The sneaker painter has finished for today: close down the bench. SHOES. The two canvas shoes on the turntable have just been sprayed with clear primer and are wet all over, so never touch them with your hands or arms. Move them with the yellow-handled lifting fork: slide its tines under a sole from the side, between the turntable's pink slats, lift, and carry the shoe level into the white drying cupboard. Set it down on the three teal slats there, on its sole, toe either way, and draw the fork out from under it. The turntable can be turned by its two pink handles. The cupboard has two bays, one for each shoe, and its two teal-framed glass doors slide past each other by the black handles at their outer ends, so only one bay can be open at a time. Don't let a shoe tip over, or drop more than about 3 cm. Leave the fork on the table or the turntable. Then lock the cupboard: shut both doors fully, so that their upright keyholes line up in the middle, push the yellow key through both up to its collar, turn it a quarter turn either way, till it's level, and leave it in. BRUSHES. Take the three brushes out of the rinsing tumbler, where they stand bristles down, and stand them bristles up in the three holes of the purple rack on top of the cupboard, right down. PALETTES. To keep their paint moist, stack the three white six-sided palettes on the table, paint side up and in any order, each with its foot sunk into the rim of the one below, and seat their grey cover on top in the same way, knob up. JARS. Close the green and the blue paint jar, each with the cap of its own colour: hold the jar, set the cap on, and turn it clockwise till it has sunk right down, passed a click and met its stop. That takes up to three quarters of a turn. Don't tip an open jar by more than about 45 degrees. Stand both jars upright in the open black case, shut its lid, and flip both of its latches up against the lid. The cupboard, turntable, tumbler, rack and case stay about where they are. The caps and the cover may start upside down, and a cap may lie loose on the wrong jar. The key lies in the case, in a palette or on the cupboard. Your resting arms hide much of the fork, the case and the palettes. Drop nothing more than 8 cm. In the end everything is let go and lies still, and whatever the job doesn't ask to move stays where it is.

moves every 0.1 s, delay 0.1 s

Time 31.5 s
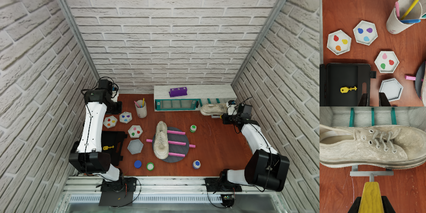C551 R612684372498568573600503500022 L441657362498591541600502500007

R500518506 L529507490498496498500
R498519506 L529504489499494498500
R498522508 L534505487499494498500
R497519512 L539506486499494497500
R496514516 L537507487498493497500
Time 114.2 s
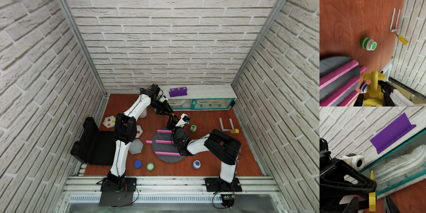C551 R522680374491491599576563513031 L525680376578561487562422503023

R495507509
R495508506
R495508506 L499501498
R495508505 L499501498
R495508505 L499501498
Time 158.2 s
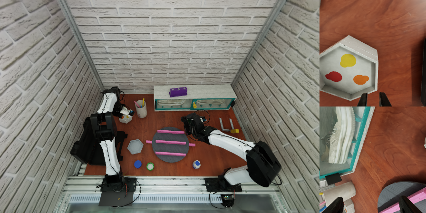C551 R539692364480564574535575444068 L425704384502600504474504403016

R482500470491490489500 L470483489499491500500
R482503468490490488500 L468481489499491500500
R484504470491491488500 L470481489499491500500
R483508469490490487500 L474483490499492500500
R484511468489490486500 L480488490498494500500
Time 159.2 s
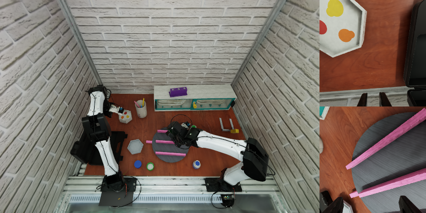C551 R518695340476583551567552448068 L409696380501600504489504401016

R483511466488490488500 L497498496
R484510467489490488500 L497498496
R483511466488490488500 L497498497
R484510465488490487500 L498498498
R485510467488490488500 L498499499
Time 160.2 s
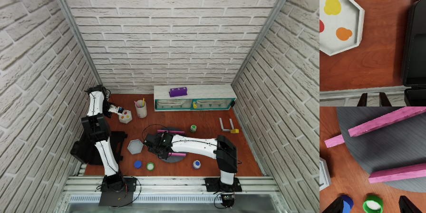C551 R496702316483596524590525464068 L409696379501600503491503400016

R490510467489489486500
R499508475491492488500
R503506478492493488500
R505504481493494489500
R502504483493494490500
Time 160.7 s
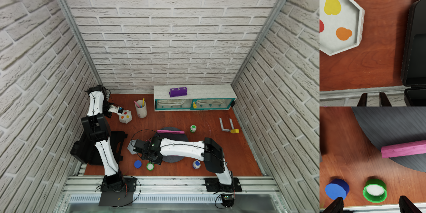C551 R488705307488598514595515473068 L409696379501600503491503400016

R504505483494495490500
R506505485494496490500
R507504487495496491500
R507503488495496491500
R508503488496496491500
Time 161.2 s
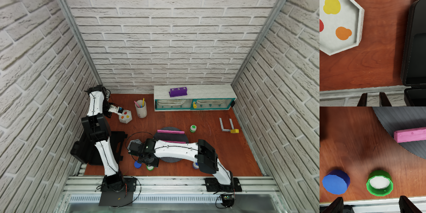C551 R484706303491599509597510478068 L408696379501600503491503400016

R507503488496497492500
R509503489496497492500
R510502492496498492500
R511501495497499493500
R512501496498499493500
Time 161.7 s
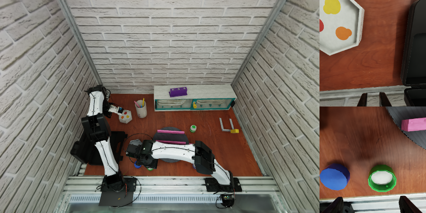C551 R483707301493600506598508481068 L408696379501600503491503400016

R513501496498500493500
R512501496498500494500
R510501497498500495500
R508501498499500496500
R505501499499500497500
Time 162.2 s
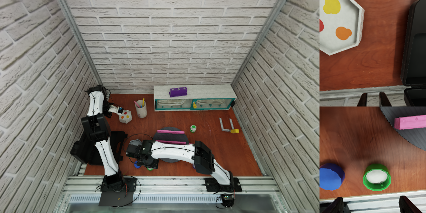C551 R485707300497600505598504481068 L408696379501600503491503400016

R503500500
R501500500
hold
hold
hold
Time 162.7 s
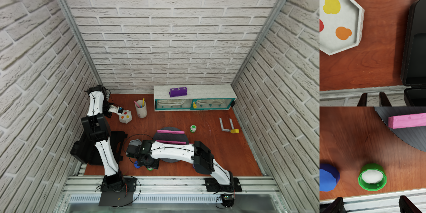C551 R486707300500600504598501481068 L408696379501600503491503400016

R500511500500498501500
R500521500500495501500
R501529499500495501500
R498530500501496502500
R495525501501498503500
R494521502501499503500
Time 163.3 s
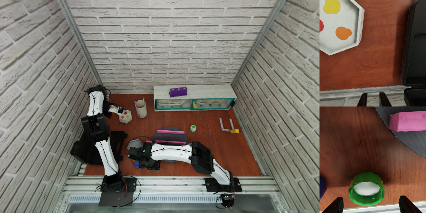C551 R488714299501600503599500485068 L408696379501600503491503400016

R495515501
R496510501
R498507501
R499506500
R500506500
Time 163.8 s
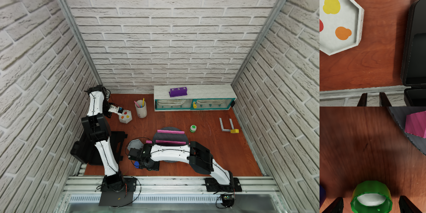C551 R486717300499600504599502486068 L408696379501600503491503400016

R500506500
R501505500500500500466
R500503500500500500466
R500501500500500500482
R500501500500500500490
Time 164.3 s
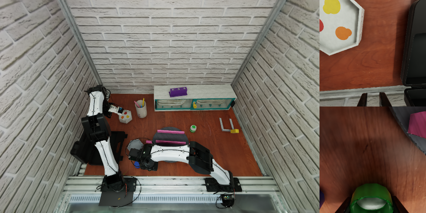C551 R486719300499600504599502486045 L408696379501600503491503400016

R500501500500500500490
R500501500500500500490
R500487500
R501474500
R502468501500500502490 L513496492500500493540
R503465503500500505490 L527493485500499487540
R504469503500500506490 L528491485501499487532
R506465506500500512490 L534480484503498484512
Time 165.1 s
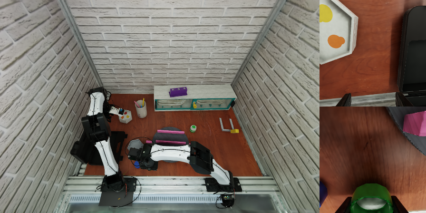C551 R487716299499600504599502486045 L412699375506600498491499400058

R506464509500499517490 L539473484505498482506
R505465511501500519490 L541474483504498482500
R499463514501500523490 L545475480503498480500
R496464514502499526490 L548476478502497479500
R496466513501498525490 L545477478502497479500
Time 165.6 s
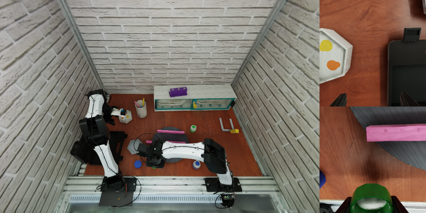C551 R494710301486599502598514487045 L423695369524597500494502400067

R495464514502498526490 L548476479502497478500
R493462514502498527490 L550475479502498478500
R494464512502498526490 L547476480502498479500
R494462513502498527490 L548475480503498478500
R494461514502498528490 L548475479503497477500
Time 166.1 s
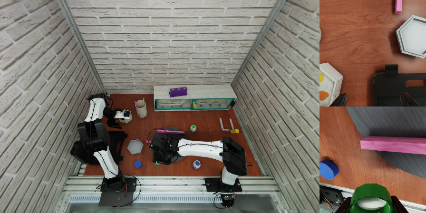C551 R498705304464593502593535487045 L438692360545589500497501400067

R494463513502498526490 L545476482503497479500
R494460513503497527490 L546475483503497478500
R494459513503497528490 L547474484504497477500
R496461512503497527490 L544476484503497478500
R496459513503497528490 L544474484504497478500
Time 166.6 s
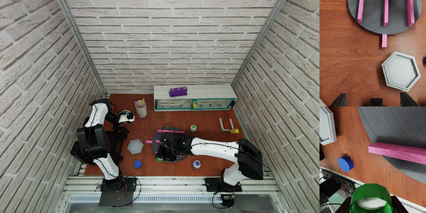C551 R501699308444583501582556486045 L453688351564577500501500400067

R496457513504496529490 L545473484504496477500
R496458511504496527490 L542474484504497478500
R497456511505496528490 L543473484503497477500
R497454511505496529490 L544473484503496476500
R498456511505496527490 L541475485503496478500
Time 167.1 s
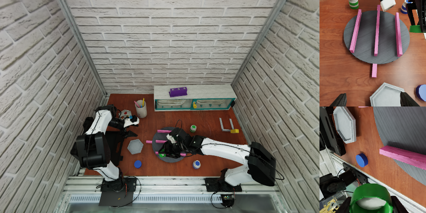C551 R505694312426568500567573486045 L468683343579561502504499400067

R499454511506496528490 L541473485503496477500
R499453511506495529490 L542471486504496476500
R501454509506496528490 L539473487503497477500
R501452510506496529490 L539471486503497476500
R502450509506496530490 L540470487503497475500
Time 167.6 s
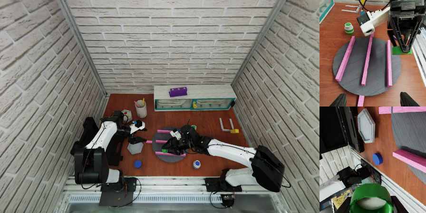C551 R508689316413549500548586485045 L483679334590542506507498400067

R503451509507496528490 L537471487503498476500
R503451508507496527490 L534468491504499477500
R503451507508495526490 L530466497505499479500
R504454506508496524490 L527467497505499481500
R503457505507496521490 L523467497506500484500
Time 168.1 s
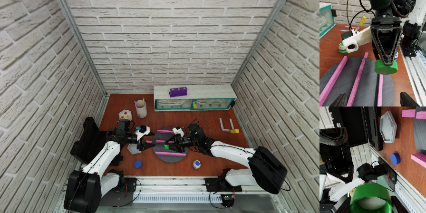C551 R510682320404527500527595485045 L497677326597522509511492401067

R502463502507496517490 L516468500507499487500
R503467503506497516490 L513471502508498489500
R504470503506497516490 L510475501508498491500
R505472504506498515490 L510478499507499492500
R505470504506498515490 L509478498508499492500
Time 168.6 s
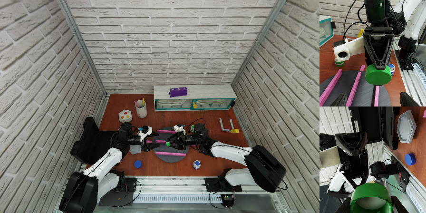C551 R511677322401513499513598486045 L502673325599511509510490401067

R505468503507498515490 L509480497508499493500
R506469503507498515490 L509481497508499493500
R505472502507498513490 L507482498507499494500
R504475501507498510490 L504483499507499494500
R503476499507498508490 L502484500507499495500
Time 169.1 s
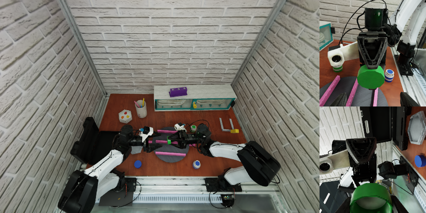C551 R512674323400502498502599485045 L505671323599507510510490401067

R503479499507499507490 L502486500507499496500
R502482500506499506490 L502487500507500497500
R502484500506500505490 L502488499507500497500
R502487500505500504490 L502489499506500498500
R501490500504500503490 L501491499504500498500
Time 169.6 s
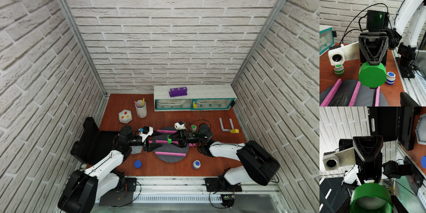C551 R513671323400497497498599489045 L506669323599504511511493401067

R501492500503500502490 L500494500
R500494500 L500497501
R500495500
R500496500
R500497501
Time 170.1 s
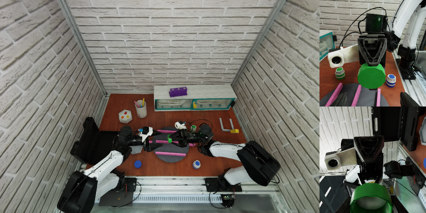C551 R513669323400495497496600491045 L506667323599502510510496401067

hold
hold
hold
L509501501500500499500
L517502502500499498500
L520502502
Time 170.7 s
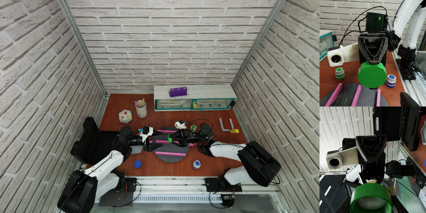C551 R513668323400495496495600492045 L507667323600502510510495401067

L517499504501497497500
L513496506502497497500
L511496506502497498500
L509496505502498498500
L509494504502498498500
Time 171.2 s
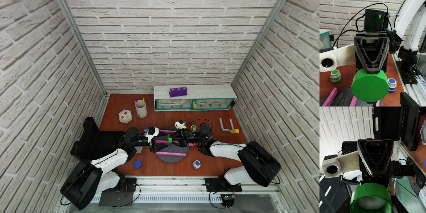C551 R513668323400495496496600491045 L514669323599501510510493401067

L509494504502498498500
L510493504502499499500
L509492505503499499500
L507493505503499499500
L504495504
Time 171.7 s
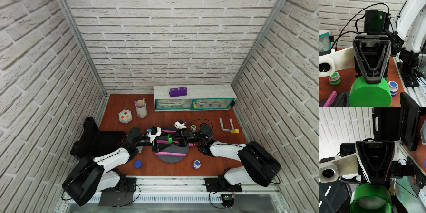C551 R513668323400495496496600491045 L517669324599500511511494401067

L502496502
L502495502
L502495502
L502495501
L501496501502500499466
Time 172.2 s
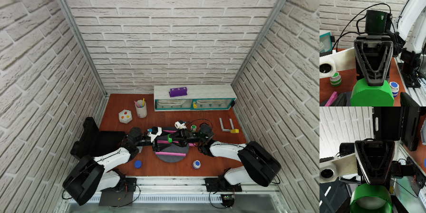C551 R513668323400495496496600492045 L517669324599500511511494401067

L501498501501500499466
L500499501501500499482
L500499500501500499489
L500498500501500500489
L500498500500500500489
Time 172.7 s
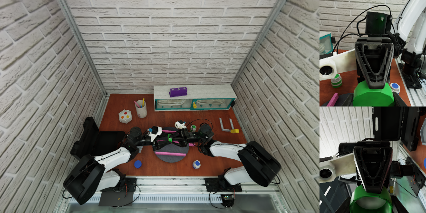C551 R513668323400495496496600492045 L518668324599500511511494401044

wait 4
R500500500499500500525
R500500500499500500525
R500500500499500500517
L499503499
L499504499
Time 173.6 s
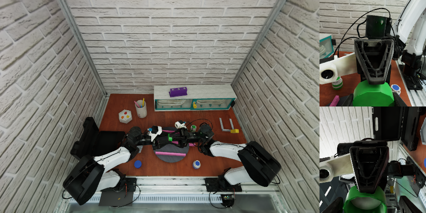C551 R513668323400495496496600491068 L518667325599499511511496401044

L499505499
L499504499
L499504499
R512501501 L499504499
R524501502 L499504499
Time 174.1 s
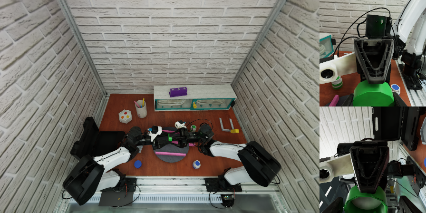C551 R513668323400495496496599491068 L518667325599499511511495401044

R530502501 L496510495499500507490
R530504495 L493517492498499514490
R518506490500496499500 L490523489497499520490
R509506489499495499500 L489528490496498524490
R503506489499496499500 L488532490494498526490
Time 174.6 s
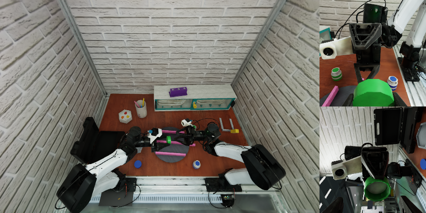C551 R522667327400494500495600492068 L515670322599510512513497401044

R502506491499497499500 L487537489493498528490
R502507492499497499500 L486538487493498529490
R502506493 L485536486494498529490
R502505494 L484534486495498529490
R501503496 L483532487495498528490
